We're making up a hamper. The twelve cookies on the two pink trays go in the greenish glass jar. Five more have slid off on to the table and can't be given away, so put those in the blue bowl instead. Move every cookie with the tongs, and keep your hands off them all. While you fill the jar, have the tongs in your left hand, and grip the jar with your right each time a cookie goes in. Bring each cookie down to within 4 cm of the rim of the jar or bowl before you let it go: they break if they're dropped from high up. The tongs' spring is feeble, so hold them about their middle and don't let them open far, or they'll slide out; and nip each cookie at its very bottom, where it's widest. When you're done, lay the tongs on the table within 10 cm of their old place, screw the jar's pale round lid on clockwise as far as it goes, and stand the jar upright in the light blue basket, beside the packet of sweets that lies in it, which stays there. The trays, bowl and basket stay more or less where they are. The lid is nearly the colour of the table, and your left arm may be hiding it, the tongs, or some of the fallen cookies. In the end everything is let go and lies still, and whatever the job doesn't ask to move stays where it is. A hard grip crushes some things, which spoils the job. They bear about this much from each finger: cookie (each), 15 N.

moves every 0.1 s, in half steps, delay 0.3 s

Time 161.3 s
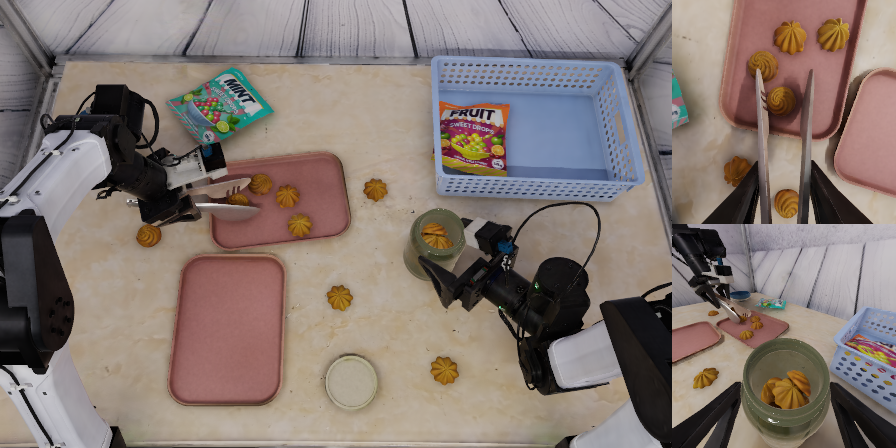C565 R540691331433521571573503568084 L442702352536592514536500407041

L502502506
L502502503
hold
hold
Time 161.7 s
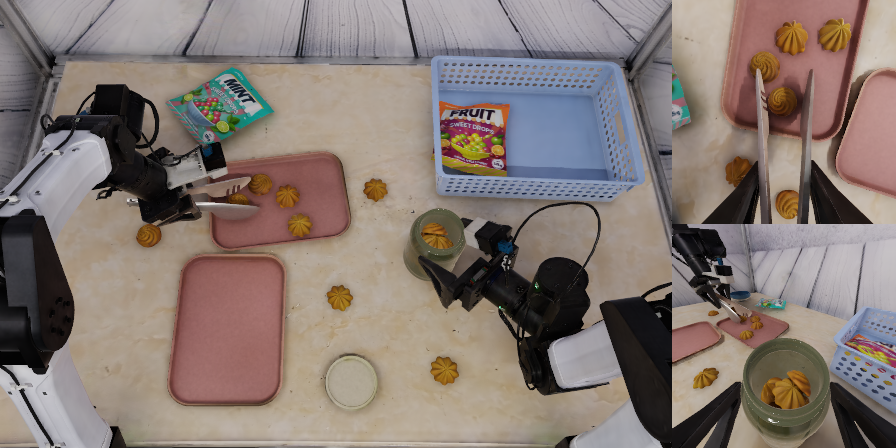C565 R540691331433521571573503568084 L442702353536592515536501407041

hold
hold
L500500500500498500495
L499500498500498500495
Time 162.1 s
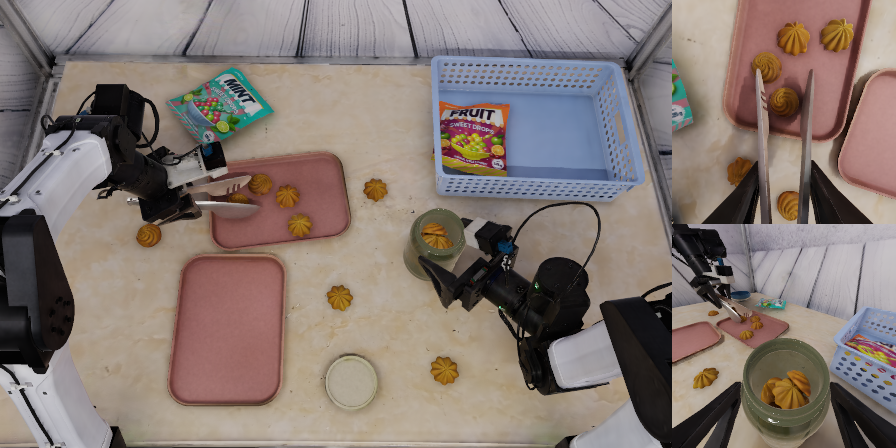C565 R540691331433521571573503568084 L442702353536592515536501407041

L500500500500498500494
L500498500500500500494
L500498500501500502494
L498498501501500502495
L500498500501500502495
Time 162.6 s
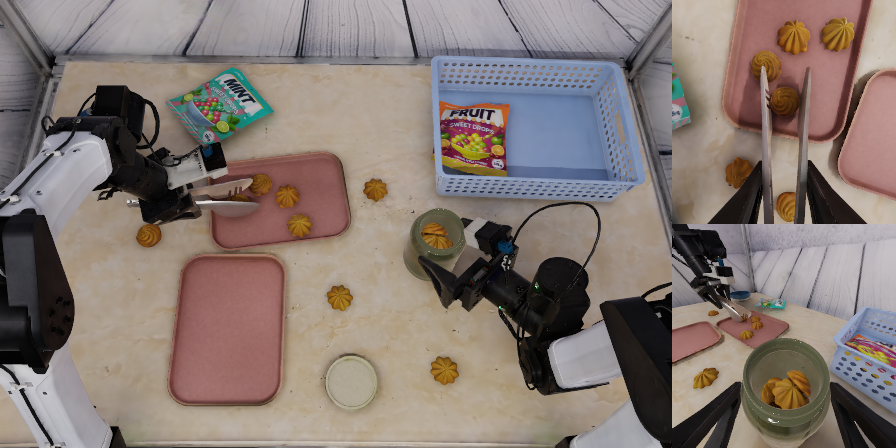C565 R540691331433521571573503568084 L442703353536592515536501407035

L498498501501500502507
hold
hold
hold
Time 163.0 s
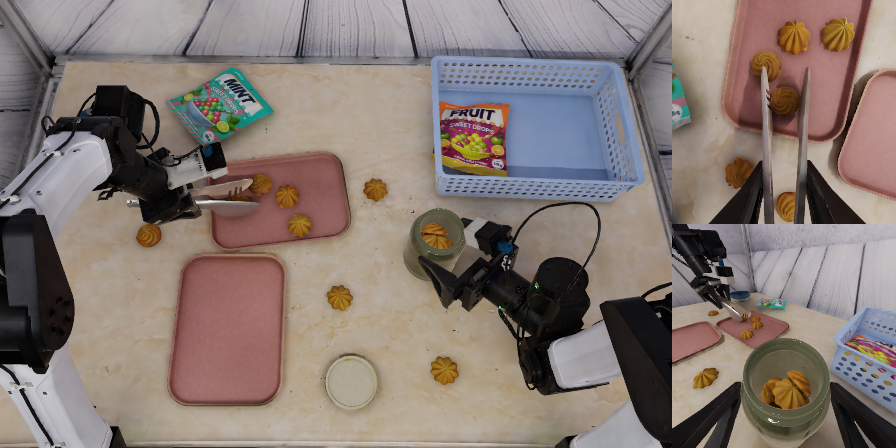C565 R540691331433521571573503568084 L442703353536592515536501407034

L498474501
L498452501
L523418491502494499500
L546388486505488497500
L568386475507484495500
L577394471508482494500
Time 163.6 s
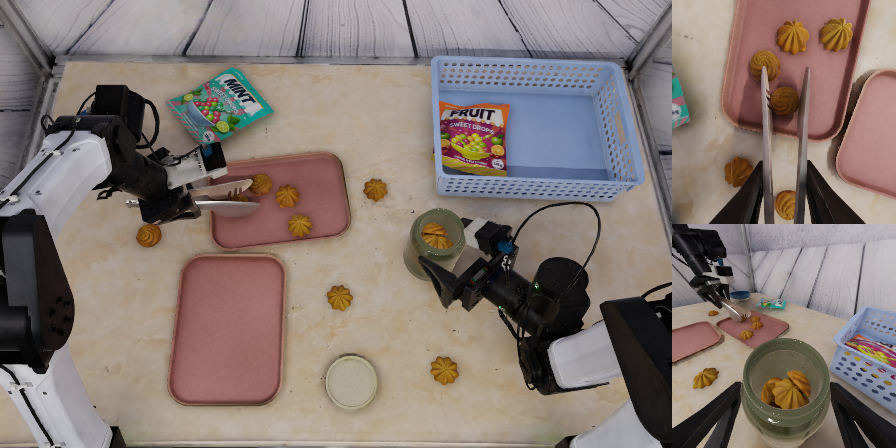C565 R540691331433521571573503568084 L442701353536592514537500407034

L575416471505480494500
L570438467502476496500
L568452468502474496500
L570452471504474495500
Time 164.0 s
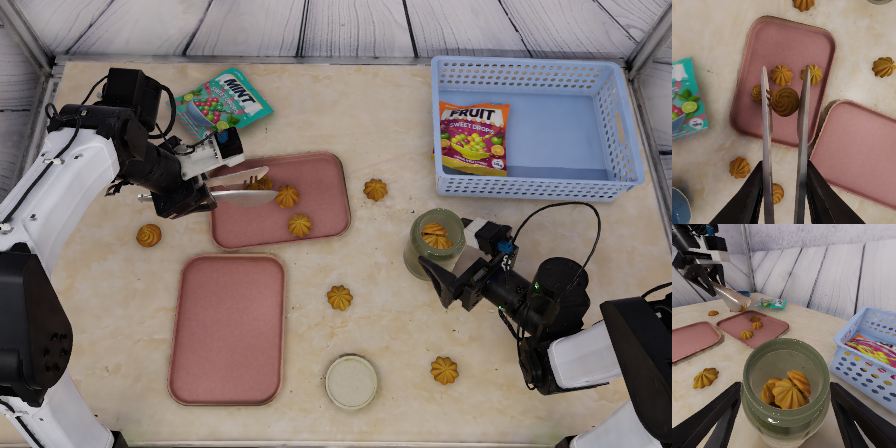C565 R540691331433521571573503568084 L453687349537591519541502409034

L572448478508474494500
L572444482510472493500
L572446482511472495500
L574448484513472494500
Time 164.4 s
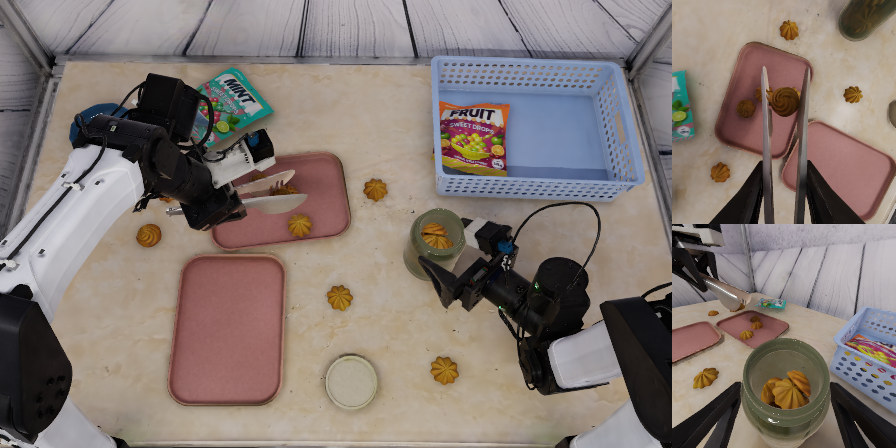C565 R540691331433521571573503568084 L465682342537591520549499413034

L574450484513472494500
L572452485513470494500
L574452488513474494500
L576448491514476493500
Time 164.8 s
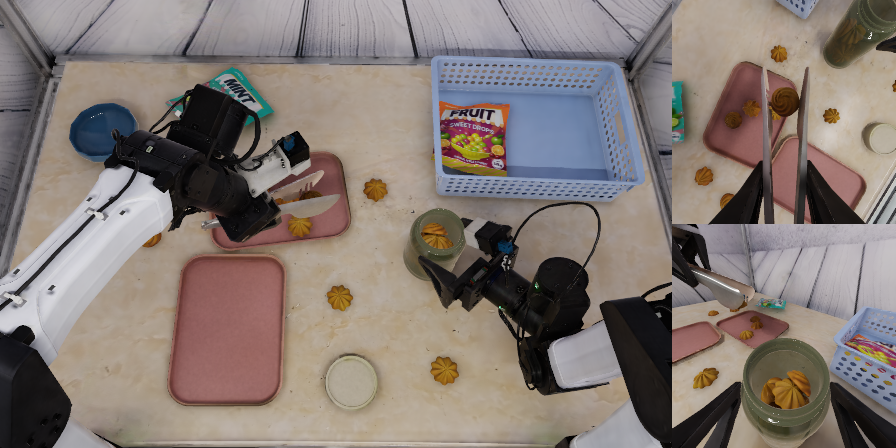C565 R540691331433521571573503568084 L479677336536590524557499418034

L577442496516478491500
L583436501516482491500
L585438505514486493500
L586450502511488495500
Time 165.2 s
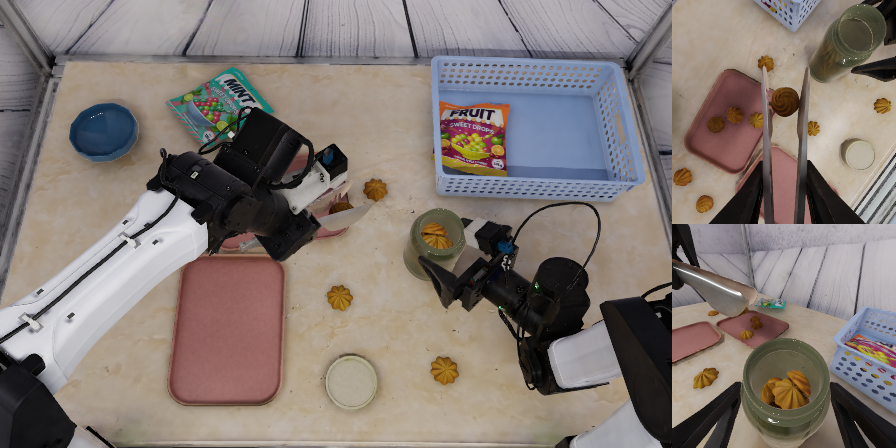C565 R540691331433521571573503568084 L491675329534590527563499423034

L583468497507490500500
L581478491506490501500
L578480493507490500500
L553480500507490500500
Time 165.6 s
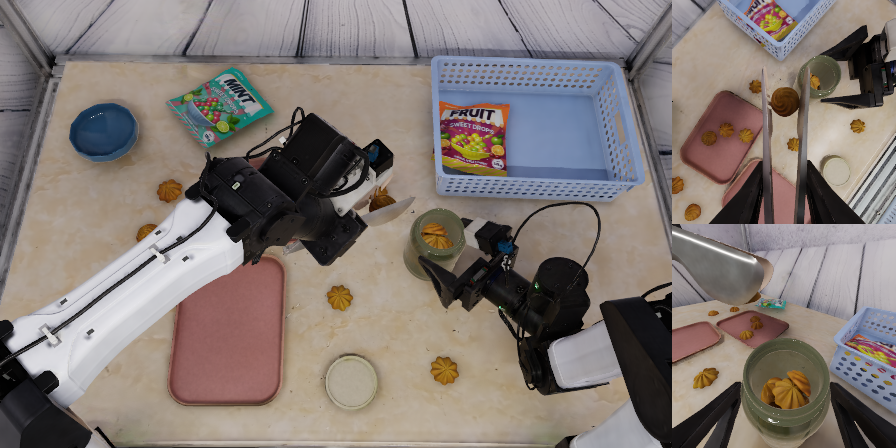C565 R540691331433521571573503568084 L506667327537587532565500424034

L544486504507492500500
L537490508509492499500
L539494507509492499500
L539496507509494499500
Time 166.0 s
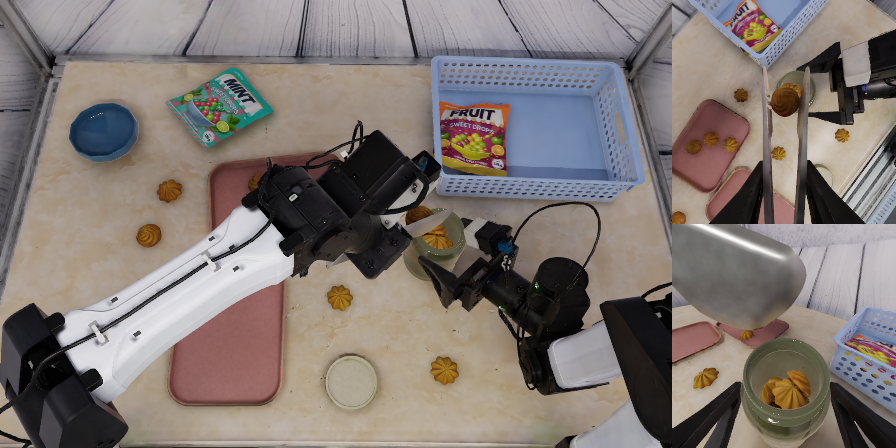C565 R540691331433521571573503568084 L517667322536588531566500425034

L539490507509496496500
L530486511509496496500
L523488516509496496500
L520490518511496495500
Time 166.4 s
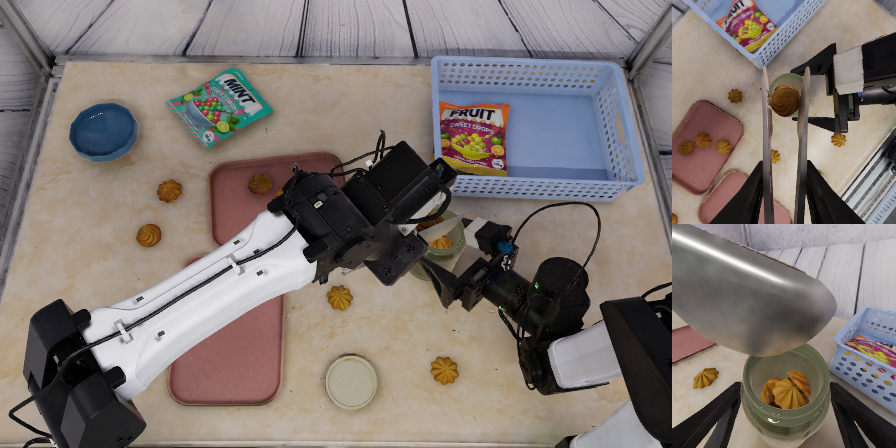C565 R540691331433521571573503568084 L522669321534589531567500426034

L521494517511496495500
L523498516511496495500
L520500515511496498500
L516502516511498498500
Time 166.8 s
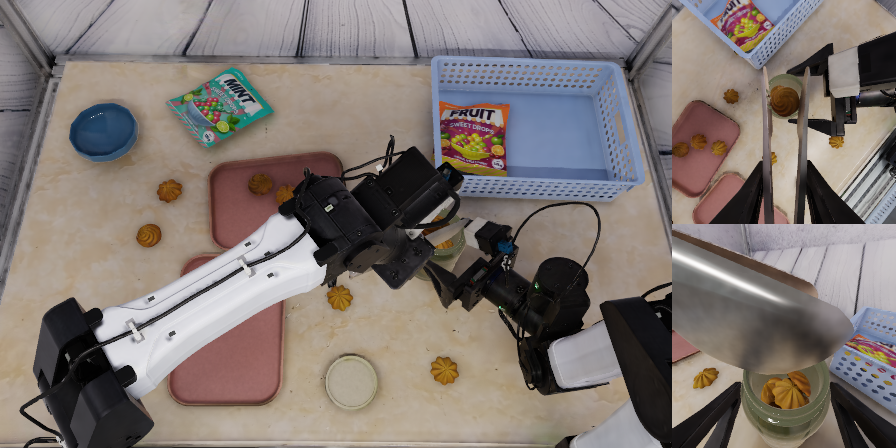C565 R540691331433521571573503568084 L523670320534589531567500426034

L513502515509498499500
L511498517509498499500
L511496517509498499500
L511496517511498498500
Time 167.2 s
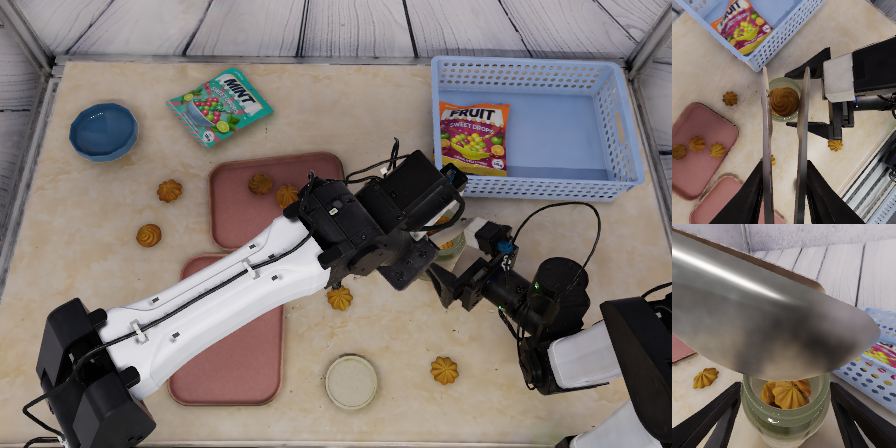C565 R540691331433521571573503568084 L525670320534588532568500426034

L510494515508498497500
L510492510508498497500
L506494505
L504496502
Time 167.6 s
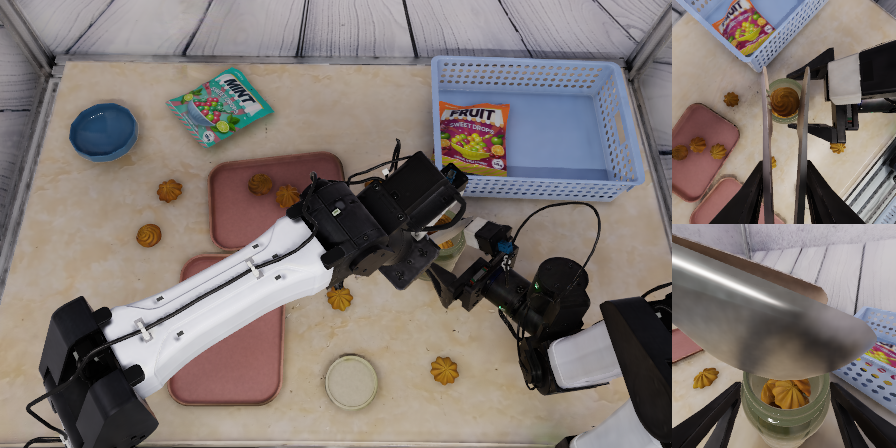C565 R540691331433521571573503568084 L525671321534588533568502427034

hold
hold
hold
L500498500499500498514
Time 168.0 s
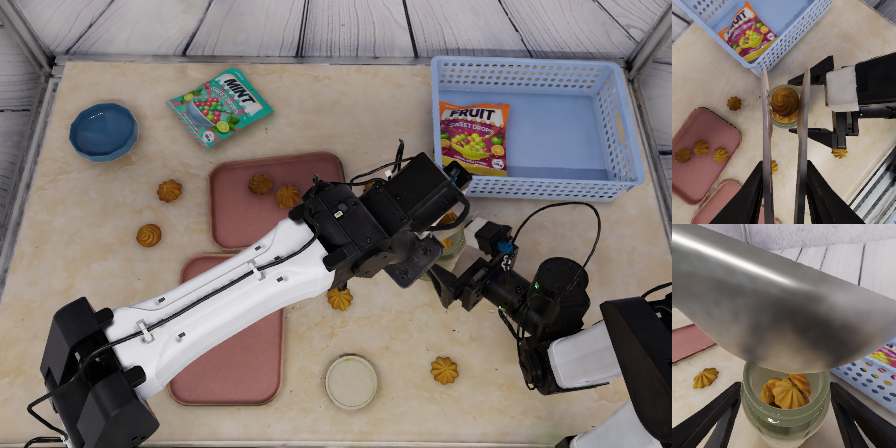C565 R540691331433521571573503568084 L526670322534587536568503427034

L500498500499500498506
hold
hold
hold
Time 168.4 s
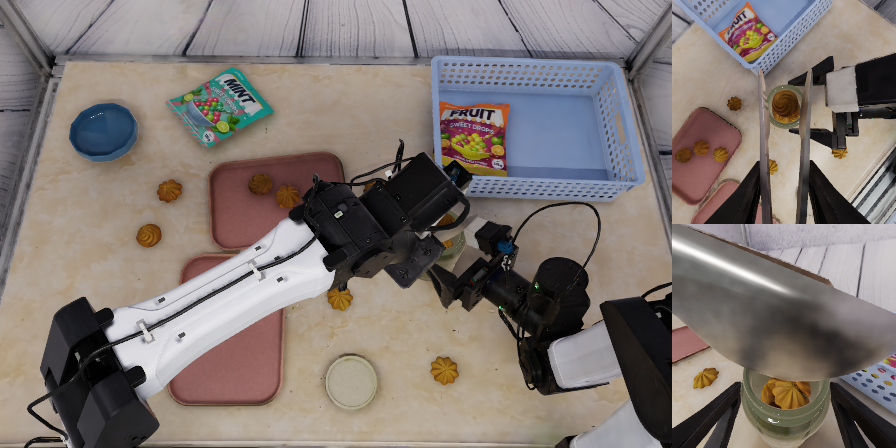C565 R540691331433521571573503568084 L526670322534587536569503427042

hold
hold
L484484509
L467472520
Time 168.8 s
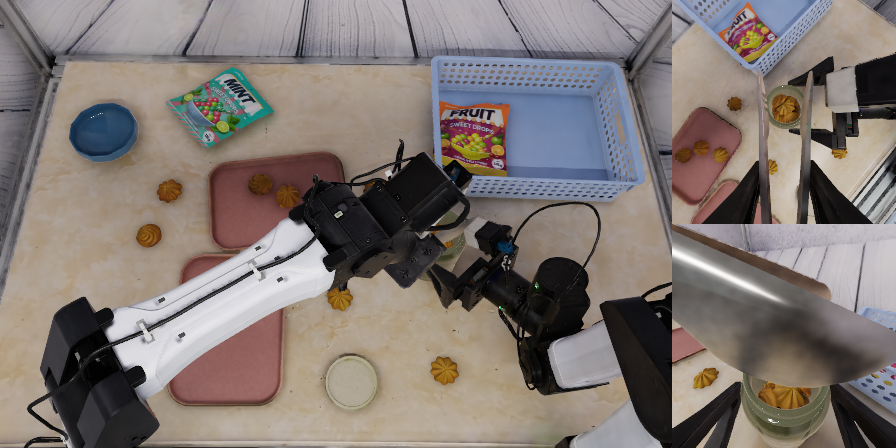C565 R540691331433521571573503568084 L526670322534587536569503427041

L442472532
L419474541
L406478540
L426480519
L436490512502508499500
L436504512502510499500
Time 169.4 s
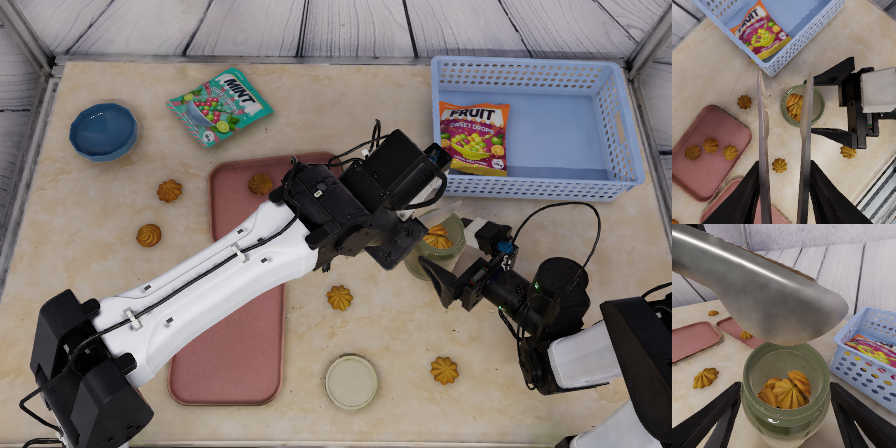C565 R540691331433521571573503568084 L519670329533587536570502429041

L422514517502508499500
L435506518503506498500
L439504520505502497500
L444506517505500494500
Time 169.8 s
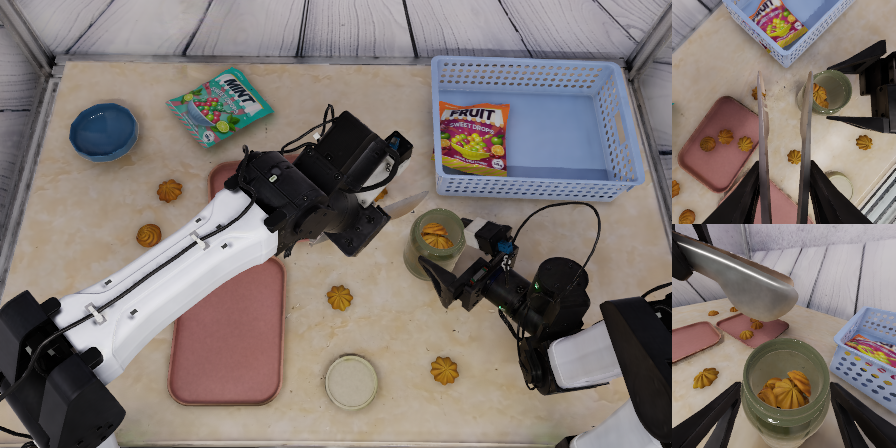C565 R540691331433521571573503568084 L508671332532588535570502429041

L440512515504498495500
L447510512505482497500
L467504505505468497500
L483500497505458497500
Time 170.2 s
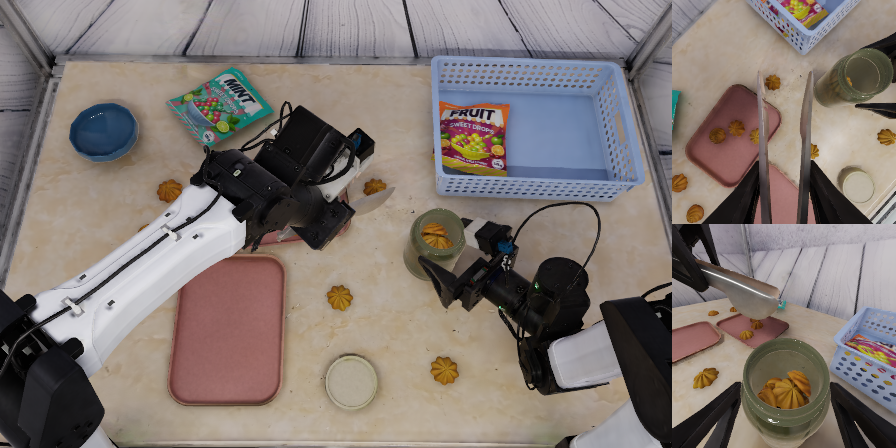C565 R540691331433521571573503568084 L497676336531588535572502431041

L488498496504448499500
L491498497503444501500
L487502499503440501500
L485508503501438502500
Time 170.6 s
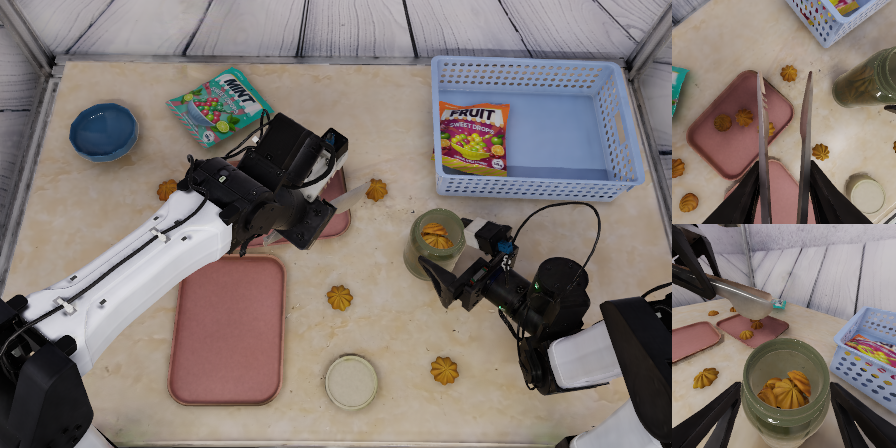C565 R540691331433521571573503568084 L492680337526589538581502442041

L482514505501436504500
L484520509497436507500
L482520510497436507500
L481520511497436507500
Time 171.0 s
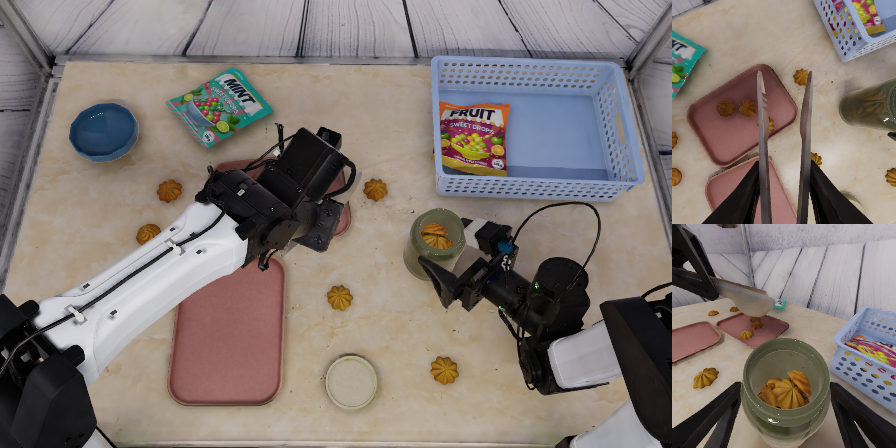C565 R540691331433521571573503568084 L493680337516588545594501465041

L475520510496436508500
L475522510496436508500
L472522509496436508500
L472526509494438509500
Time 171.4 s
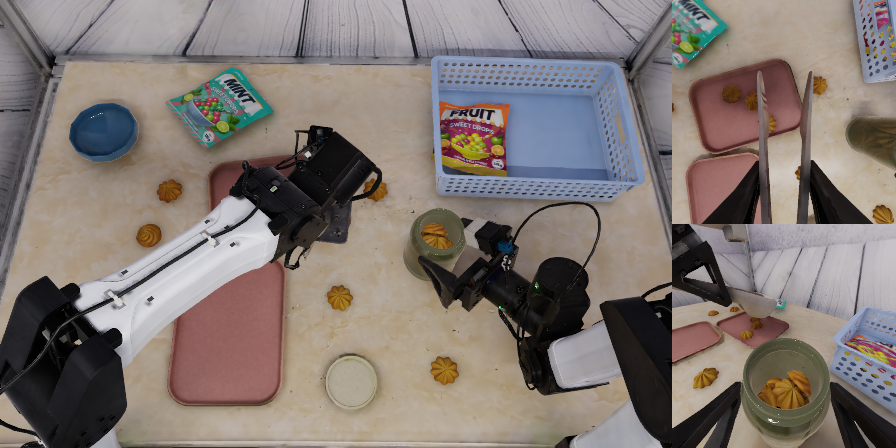C565 R540691331433521571573503568084 L495683339503589546600500493041

L472526509495438511500
L471528510493438512500
L467530508493440512500
L463522499495454513500
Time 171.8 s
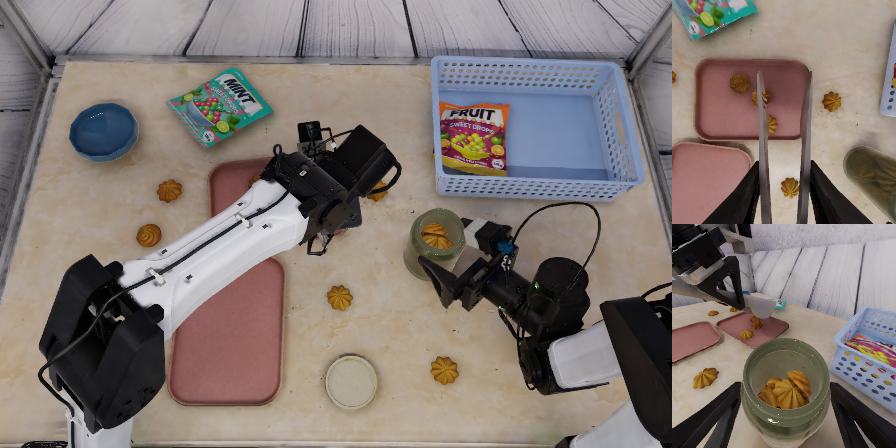C565 R540691331433521571573503568084 L496687343492590543598498522041

L461522495493462515500
L461518495493468515500
L464518500495472513500
L463518499496474515500
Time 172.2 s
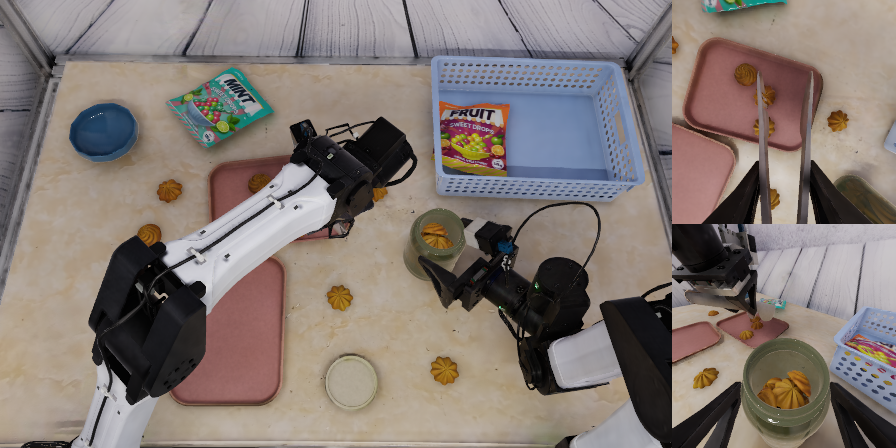C565 R540691331433521571573503568084 L497691346483591538589497546041

L459520497494478516500
L458518499494480516500
L458520499494482516500
L459516497495486518500
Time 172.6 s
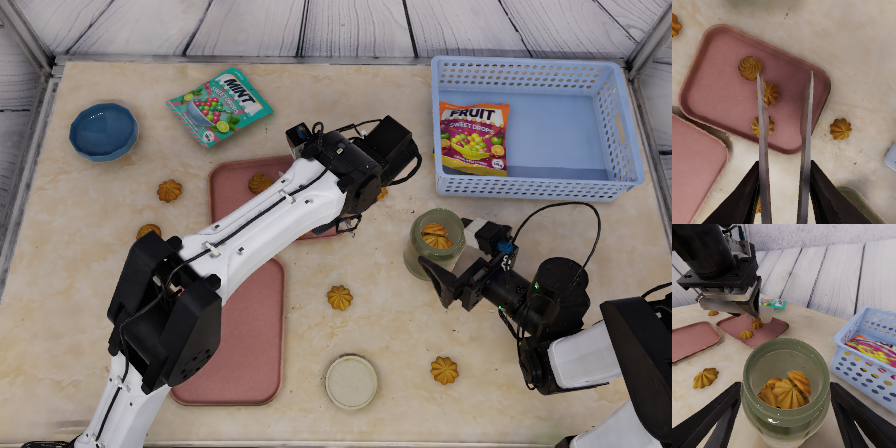C565 R540691331433521571573503568084 L498693347480592535583496556041

L459510494495490518500
L461506493495494518500
L464502493497496517500
L464502493497496517500
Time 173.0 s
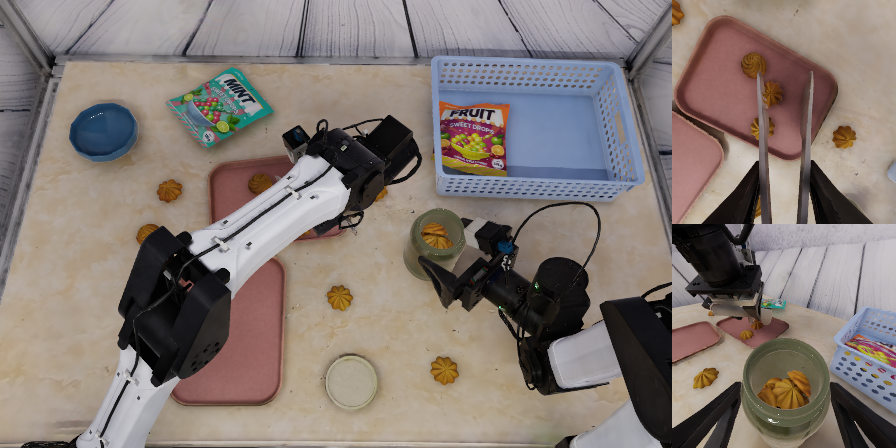C565 R540691331433521571573503568084 L497695348478592533579497561041

L464502493497496517500
L467502494496498515500
L475504495495498511500
L485504496497500507500
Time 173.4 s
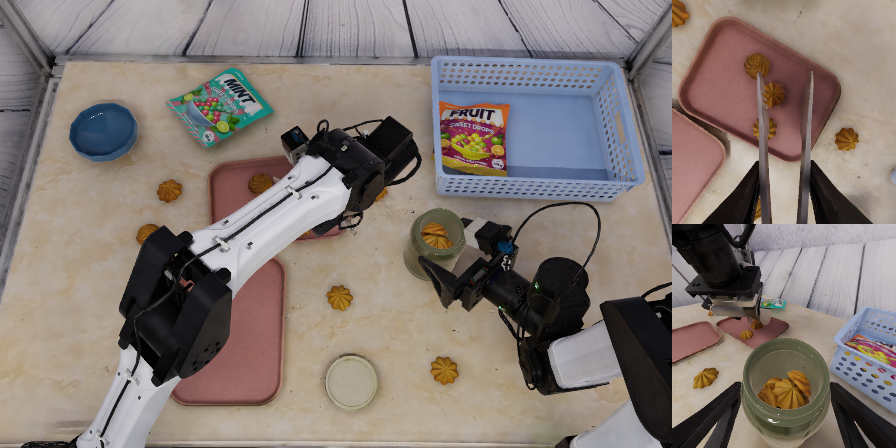C565 R540691331433521571573503568084 L496695348476591533578498562041

L493504497
hold
hold
hold
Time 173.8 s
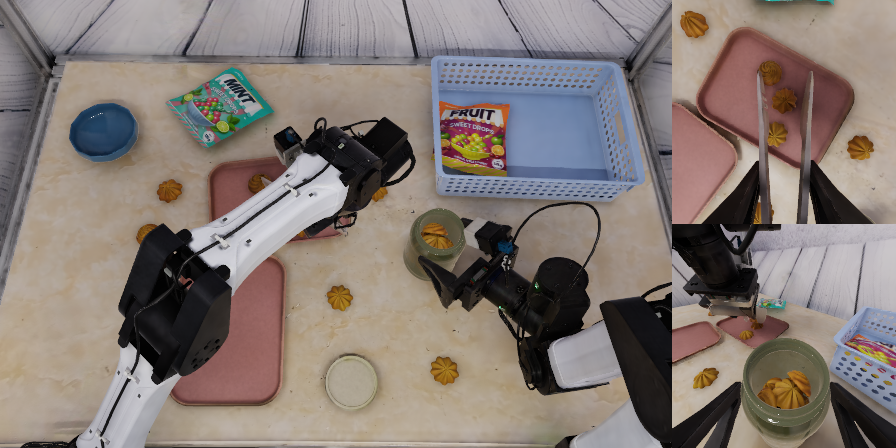C565 R540691331433521571573503568084 L492696347471590531577503564041

L502502496
hold
hold
L504498499
L506496501
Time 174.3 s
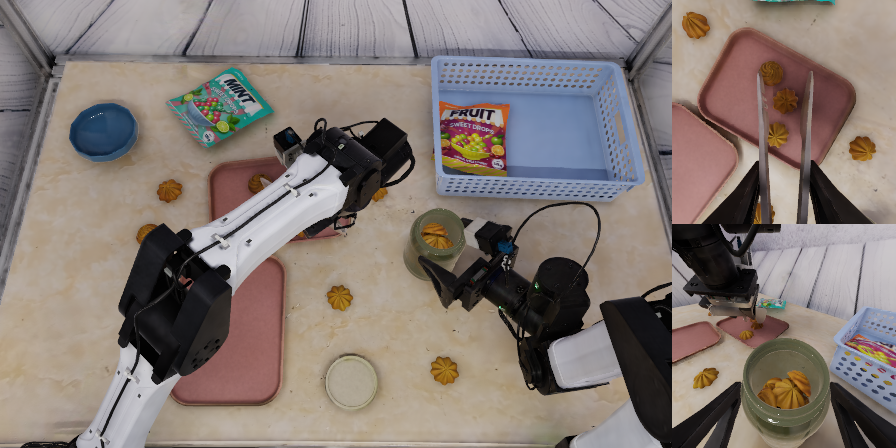C565 R540691331433521571573503568084 L492696347470590531577504564041

L506496501
L504496499
L499504503502500496500
L495514506503500493500
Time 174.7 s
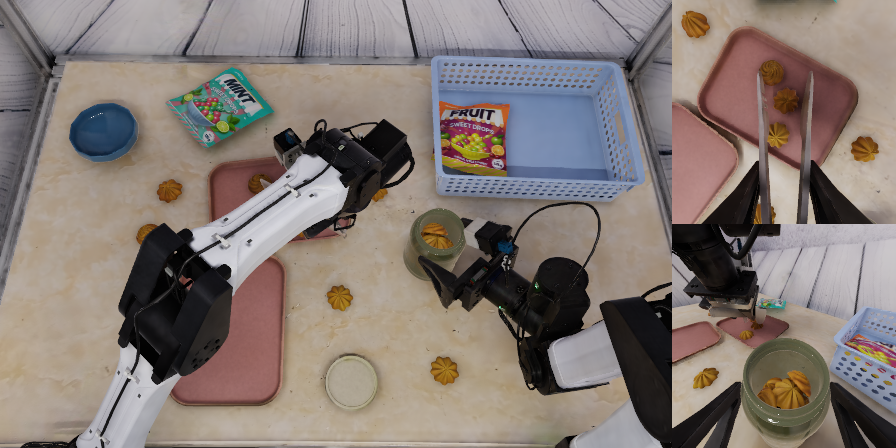C565 R540691331433521571573503568084 L492696347470590531577504563041

L493512505503500493500
L498502508504500492500
L502490513508498490500
L503488512508498490500
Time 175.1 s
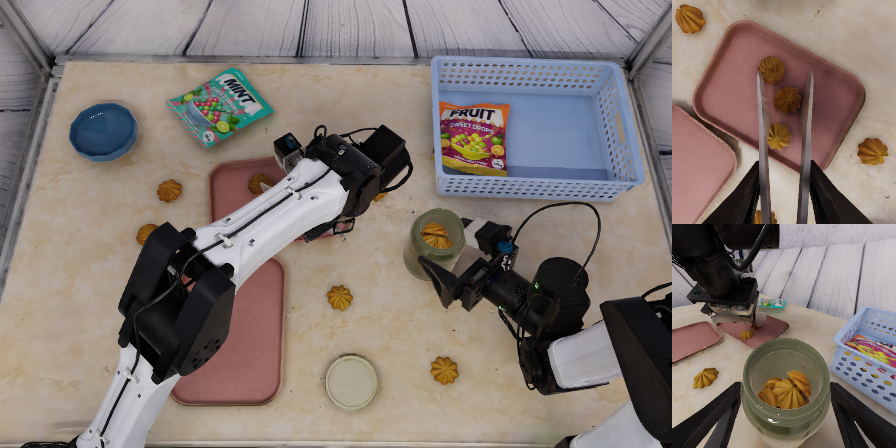C565 R540691331433521571573503568084 L491700346469590530578506563041

L501486509504498492500
L501490509504498492500
L500494507503498493500
L497496507503498493500
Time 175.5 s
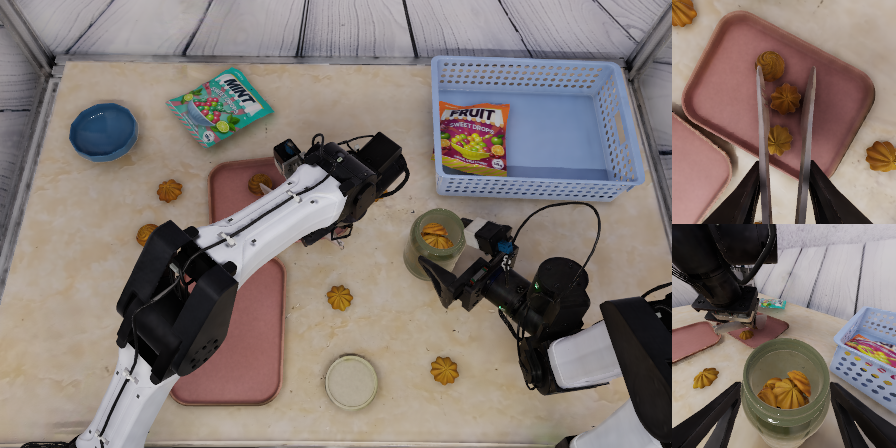C565 R540691331433521571573503568084 L491703347470590531578504563041

L496492505503498493500
L496488505501498494500
L499484506501498494500
L499480506503498493500
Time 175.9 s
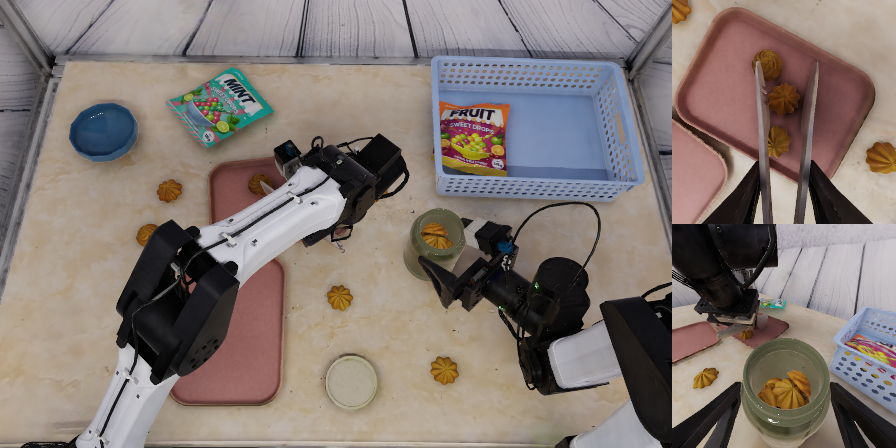C565 R540691331433521571573503568084 L491704347471590532578503563041

L499480506503498493500
L501482504503498493500
L502486503
L503494501
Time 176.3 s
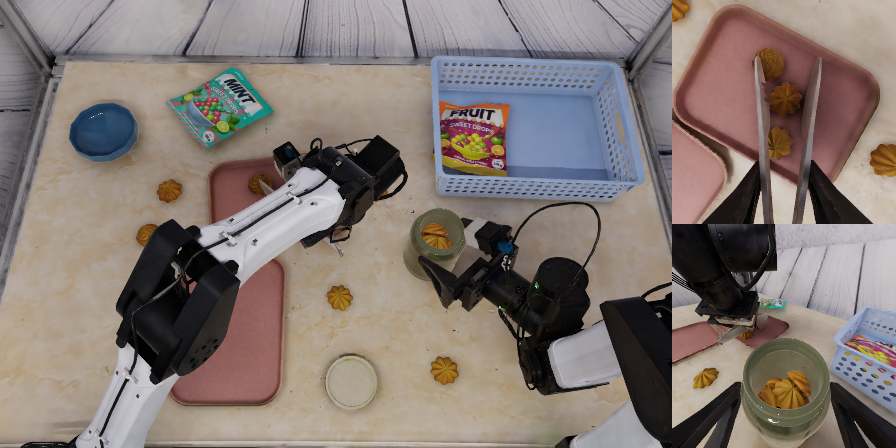C565 R540691331433521571573503568084 L491705347471590532578503563040

hold
L502504499
hold
hold
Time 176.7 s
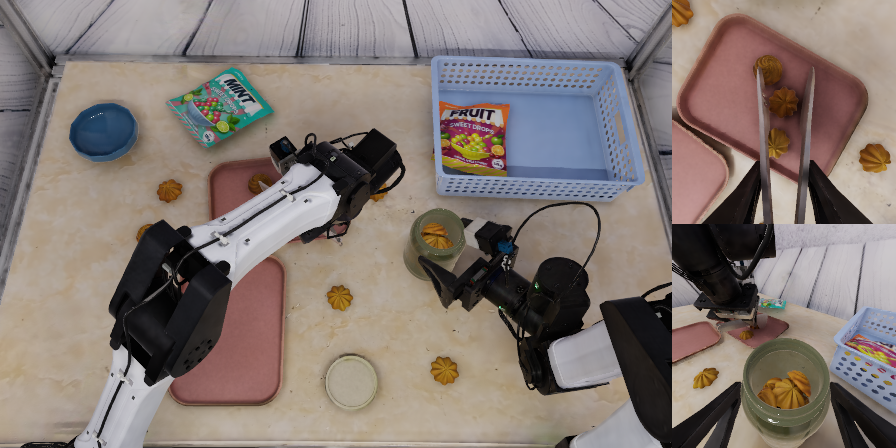C565 R540691331433521571573503568084 L491702348473590533577500563040

L502482499
L502462499
L504454495
L510450493
L507464493
L506476491
L503486493
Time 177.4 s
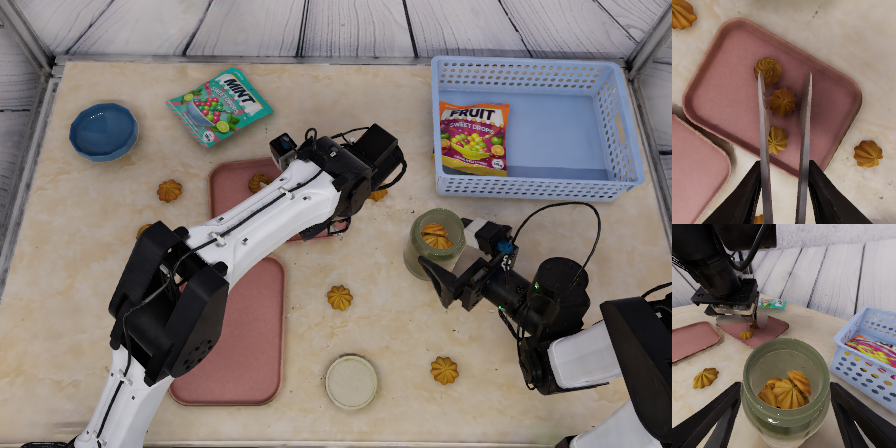C565 R540691331433521571573503568084 L491699348473591532577500563040

L504486495
L505486497
L505486497
L506488498
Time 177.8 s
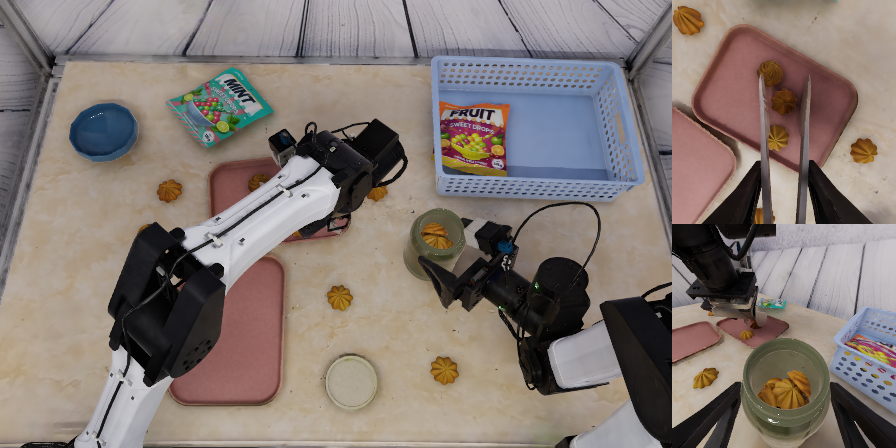C565 R540691331433521571573503568084 L491697348473591532577501563040

L506490498
L504492499
L503496501
hold
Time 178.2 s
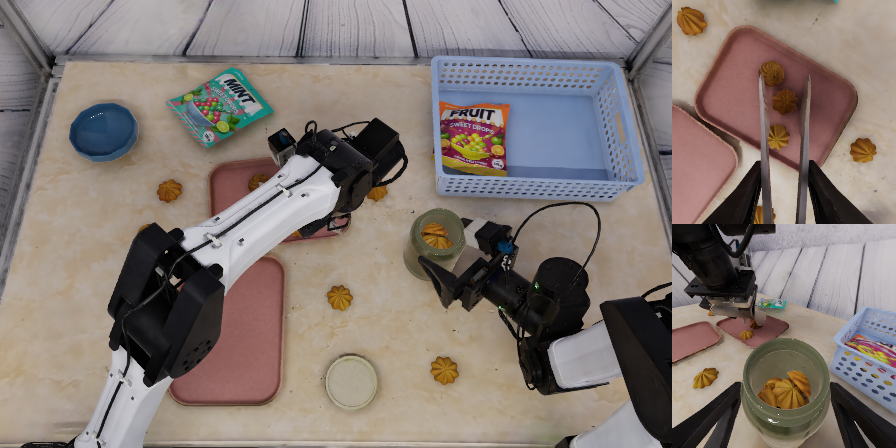C565 R540691331433521571573503568084 L491696347473591532577501564040

hold
hold
hold
L495508503
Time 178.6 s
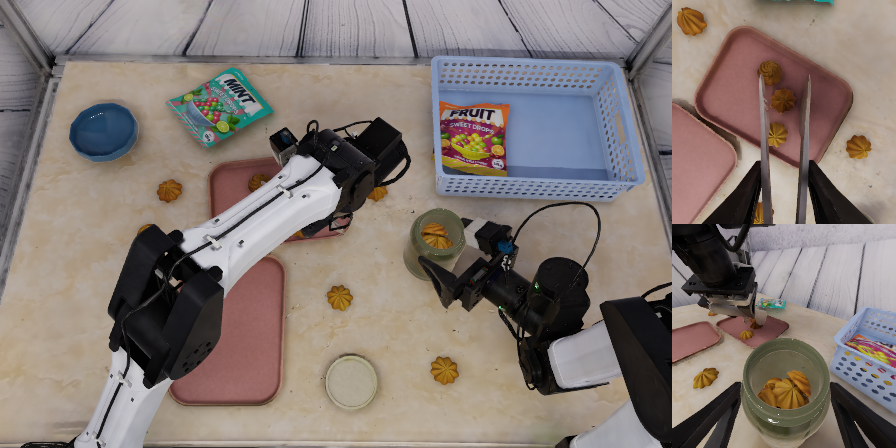C565 R540691331433521571573503568084 L492695347473591532577500564040

L492514503
L491518504
L489520505
L491524504
L494524502
L493526500
L491522501
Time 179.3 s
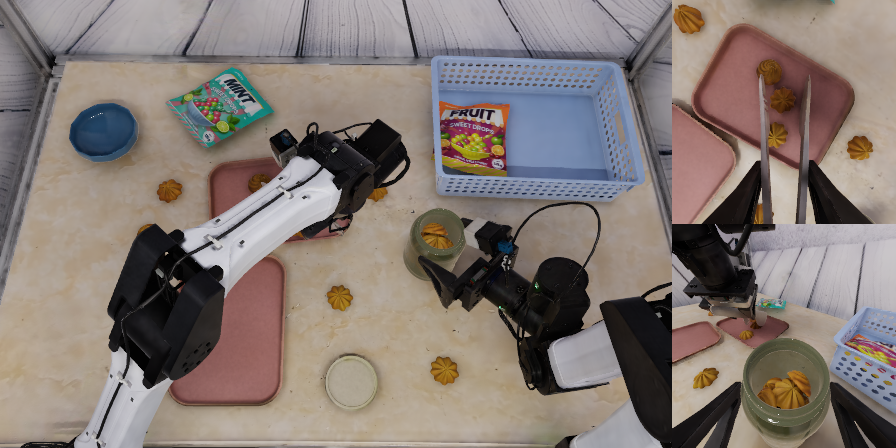C565 R540691331433521571573503568084 L492697347473591532577500564040

L494516502
L494512502
L494512502
L491512501
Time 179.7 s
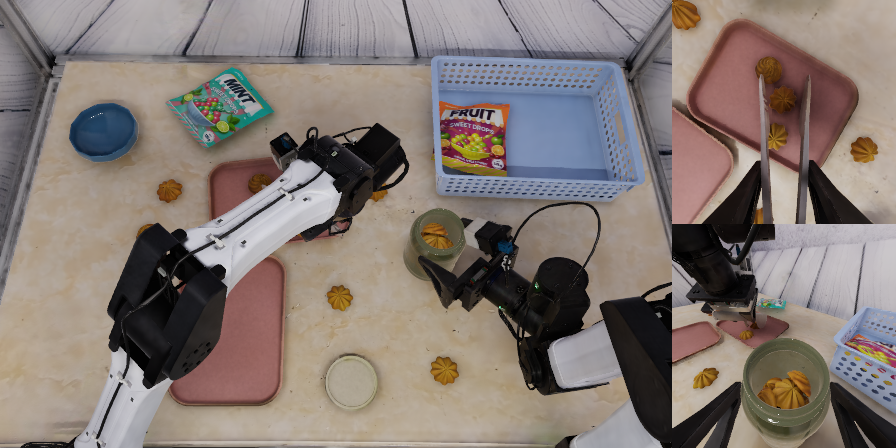C565 R540691331433521571573503568084 L492698347474591532577500564040

L491512501
L493510500
L494506502
L495502503
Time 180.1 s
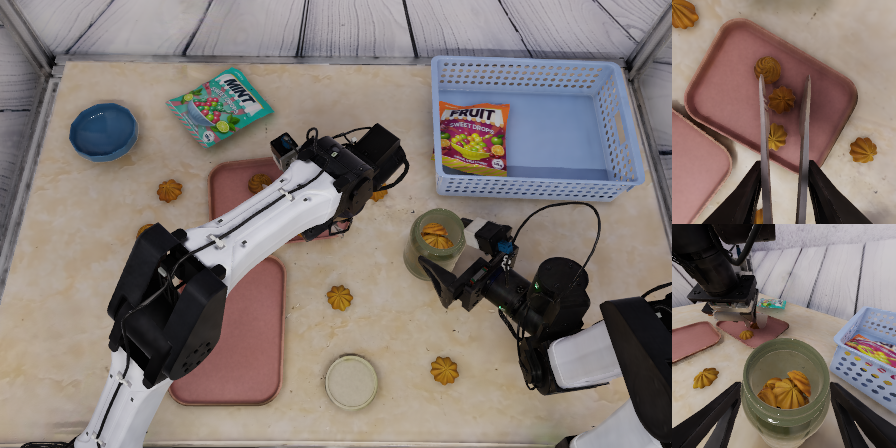C565 R540691331433521571573503568084 L492699347474591533577499564040

L495502503
L494502502
L496502501
hold
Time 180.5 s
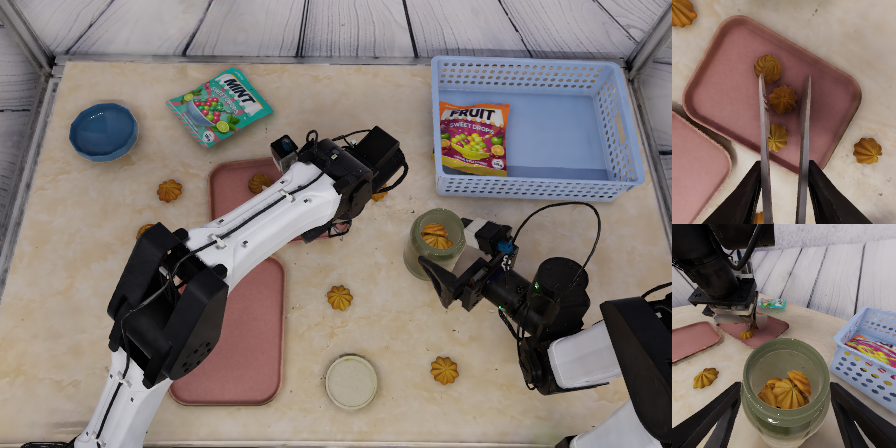C565 R540691331433521571573503568084 L492700347474591533577500563040

hold
hold
L500498500498500501495
L498498501498500501495
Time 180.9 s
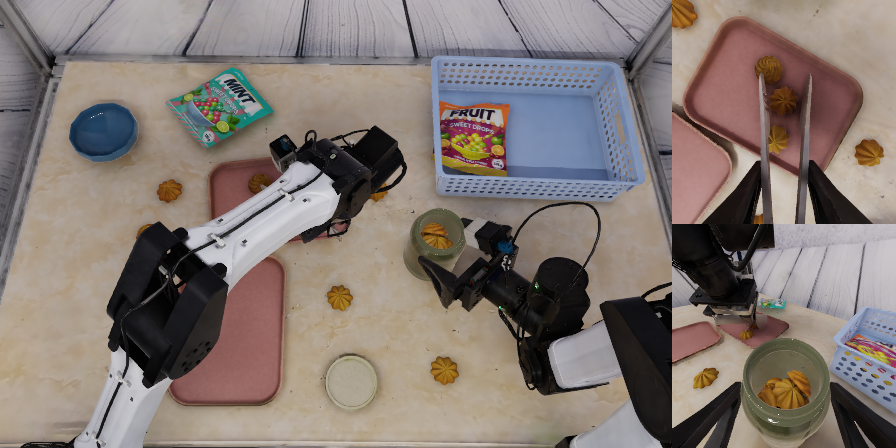C565 R540691331433521571573503568084 L491700347473591532577500563040

L500498500500500500494
L500498500500500500494
L501498502500500500494
L501498502500500500494
L501498502500500500495
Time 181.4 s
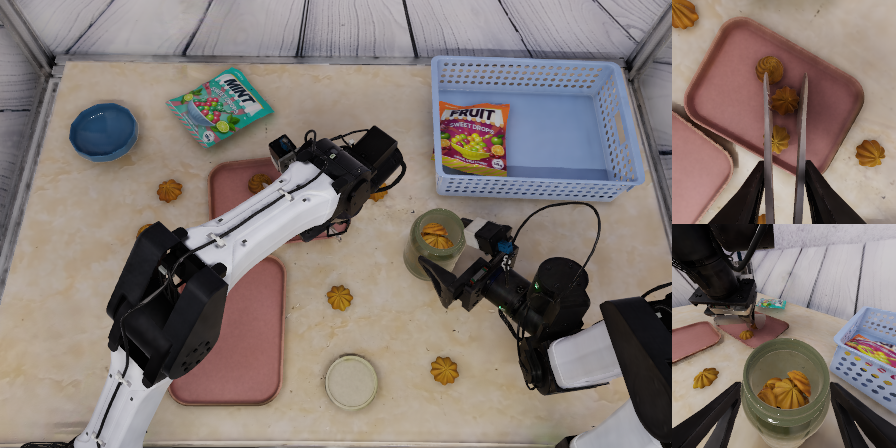C565 R540691331433521571573503568084 L491700347473591532577501563035

L501498502500500500507
hold
hold
hold
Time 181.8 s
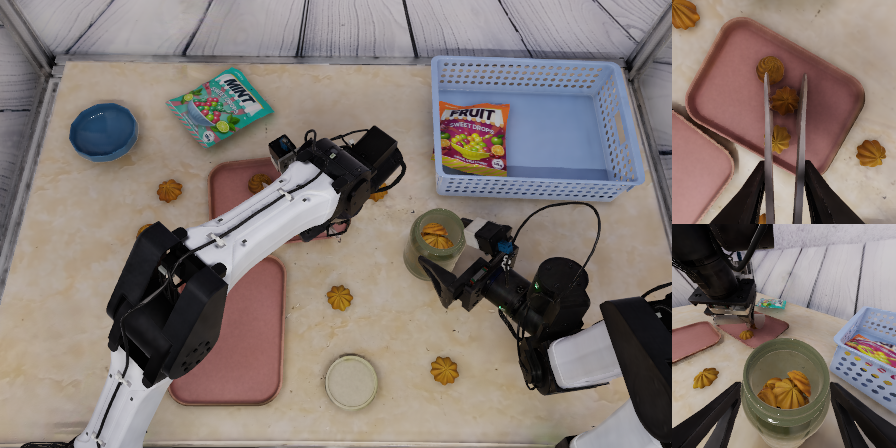C565 R540691331433521571573503568084 L491700347473591532577501563033

hold
L502478499
L502452499
L505430489501518502500
